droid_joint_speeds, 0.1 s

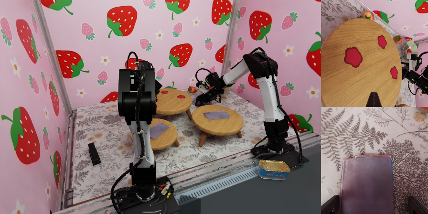R joints 6 120 71 -4 -7 -11, 499 -232 14, 58 19 -79, 32 -95 1, 89. L joints -19 84 59 -11 15 -46, 394 125 201, 67 -50 -55, 4 -71 70, 0. Camera -410 397 612, 81 -30 -51, -35 -94 -1

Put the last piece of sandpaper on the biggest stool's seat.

[-0.01, 0.01, 0.01, 0.00, -0.02, -0.02, 0.07, 0.00, 0.00, 0.00, 0.00, 0.00, 0.00, 1.00]
